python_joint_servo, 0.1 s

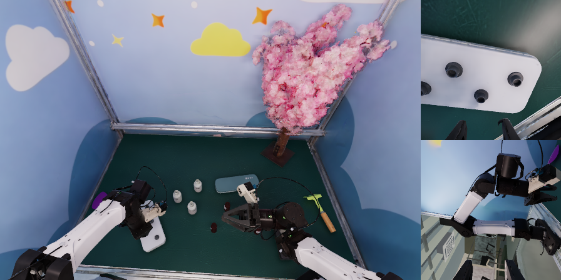R joints 28 63 20 55 -63 92, 175 -52 266, 2 100 10, 13 9 -99, 32. L joints -13 78 49 -61 0 37, 200 257 77, 0 1 -100, -77 -64 0, 37. Camera -56 -1 860, 68 0 -73, -1 -100 0
right.servo_j([0.491, 1.106, 0.346, 0.963, -1.092, 1.598])
right.gripper.move(0.032)
left.servo_j([-0.233, 1.366, 0.862, -1.068, -0.005, 0.639])
left.gripper.move(0.037)

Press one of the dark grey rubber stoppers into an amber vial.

right.servo_j([0.517, 1.119, 0.385, 0.977, -1.111, 1.626])
left.gripper.move(0.036)
